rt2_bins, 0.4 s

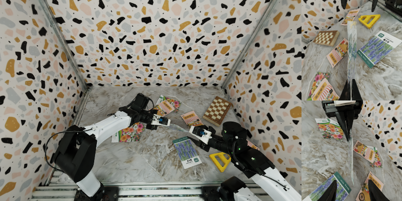R 228 -145 217, 60 64 -48, 80 -44 41, 50. L 299 -27 179, -1 -86 -51, -87 26 -42, 3. Camera -55 61 795, 64 -2 -77, -1 -100 1

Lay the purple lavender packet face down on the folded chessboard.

0 128 128 128 128 128 128 121 128 128 128 128 128 129 255
